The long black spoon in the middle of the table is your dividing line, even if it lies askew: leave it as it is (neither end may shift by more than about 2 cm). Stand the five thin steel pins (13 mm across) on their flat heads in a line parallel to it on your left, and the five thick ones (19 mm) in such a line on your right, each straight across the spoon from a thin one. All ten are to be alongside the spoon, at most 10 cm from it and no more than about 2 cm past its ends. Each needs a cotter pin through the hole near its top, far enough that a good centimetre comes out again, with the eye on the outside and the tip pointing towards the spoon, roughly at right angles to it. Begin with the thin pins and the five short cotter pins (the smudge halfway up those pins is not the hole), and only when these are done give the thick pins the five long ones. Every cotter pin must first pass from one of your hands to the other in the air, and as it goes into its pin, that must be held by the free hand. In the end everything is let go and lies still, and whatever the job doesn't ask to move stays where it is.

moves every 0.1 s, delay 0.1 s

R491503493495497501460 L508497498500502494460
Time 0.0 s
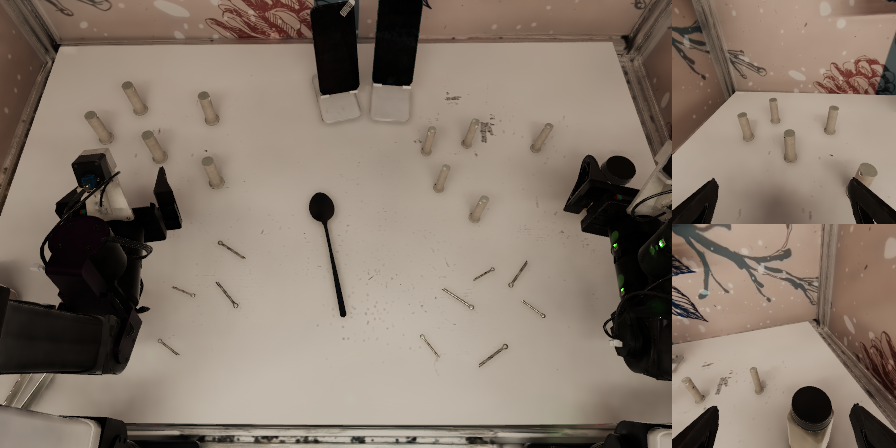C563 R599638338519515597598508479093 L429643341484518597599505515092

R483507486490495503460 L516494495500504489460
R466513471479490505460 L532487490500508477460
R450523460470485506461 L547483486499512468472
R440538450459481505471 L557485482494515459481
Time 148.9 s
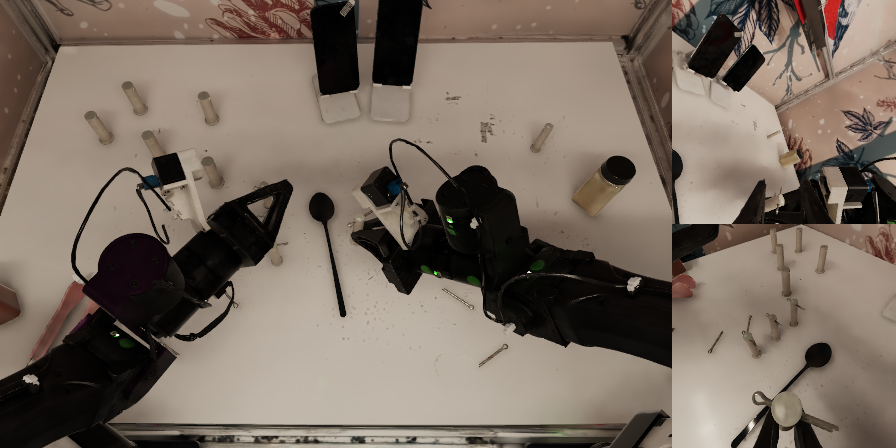C563 R508646317428553545556507582013 L486621322561507579544414473024

R463514495499523504490 L466526509480485514500
R464511498502525504490 L479518503487491510500
R464507502504527505490 L488509501493495506500
R466501507506527507490 L494500501497498503500
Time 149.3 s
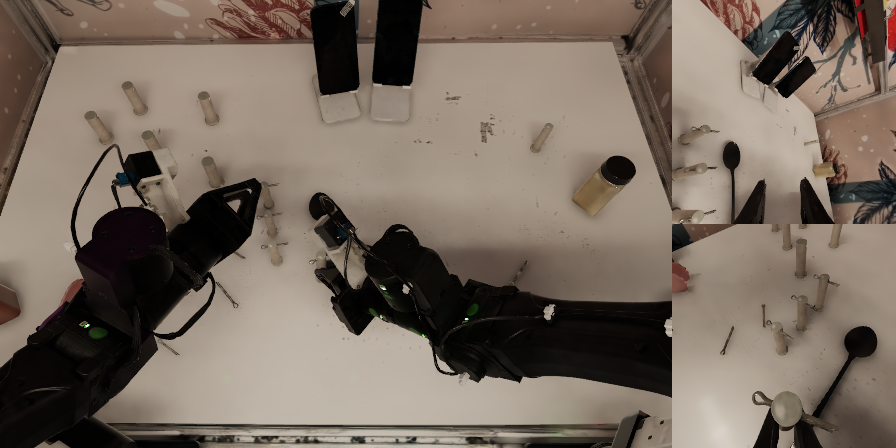C563 R494657307436557552567508573013 L476629325546530584558418497024

R468500508506526508490 L496493502
R475501509507523506490 L497490502
R480503508507521504490 L498488502
R487505509506517502490 L499488502
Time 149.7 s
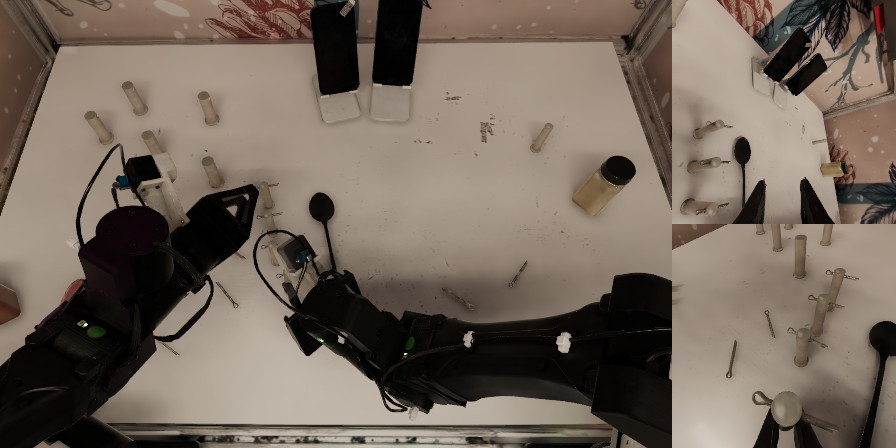C563 R484661306445554564578507562013 L475629325545532583559419499024

R490506509506515500490 L499493502
R494507509505512499490
R496508508505509498490
R499508507505507498490
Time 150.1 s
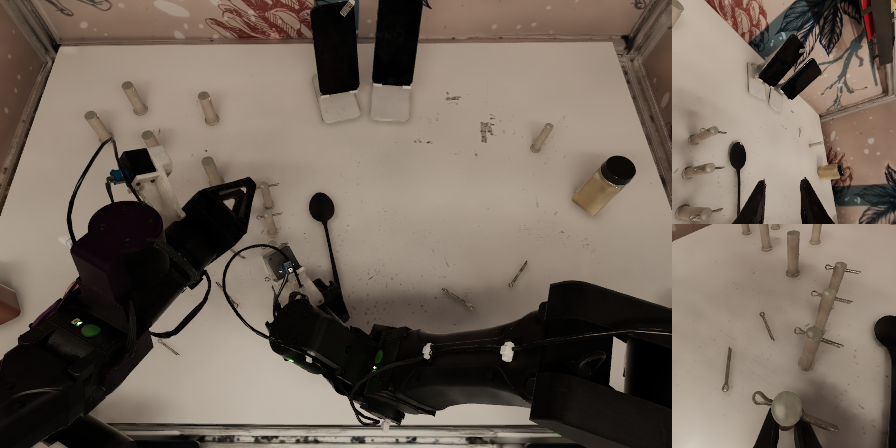C563 R482664306451553569583504556013 L475628325545530584559419498024

R500509506504506498490
R498507506504505499490
R497505506504504501490
R495502505504504502490
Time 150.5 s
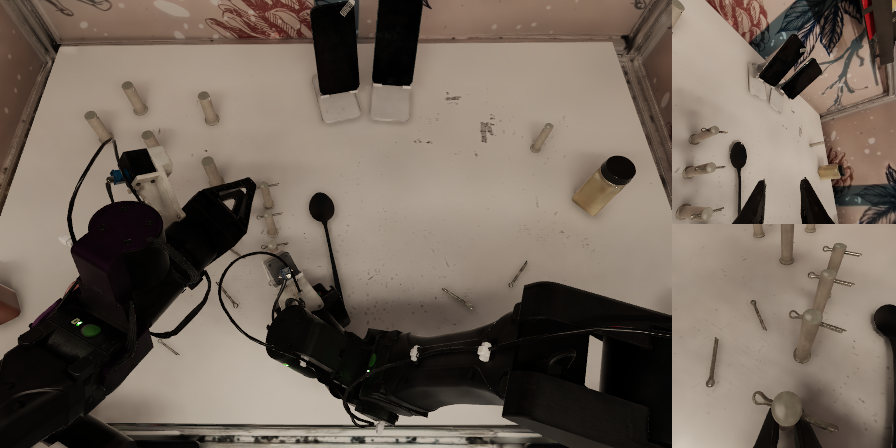C563 R483669306455555570584500554013 L475628325545531584559419498024

R495500505504504502490
R496501505504504501490
R497502504503504501490
R497502504503503500490
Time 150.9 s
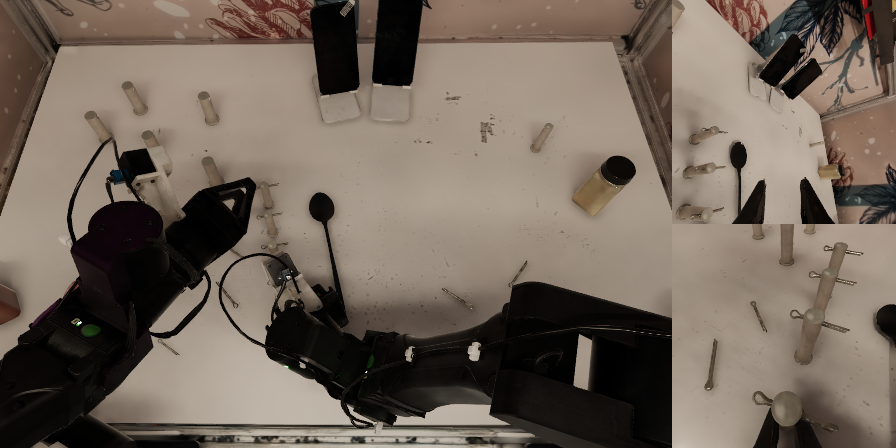C563 R482669307454553571584501554013 L475628325545531584559419498024

R498501504502503500490
R498501503502503500490
R498501503502503500490
R499502503502503500490
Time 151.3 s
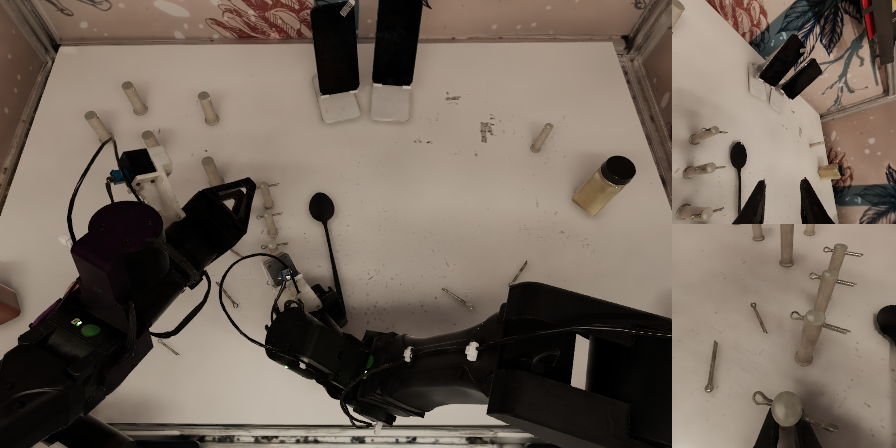C563 R482669307454553571584501554013 L475628325545531584559419498024

R499502503502503500490
R500501502
hold
R501501500
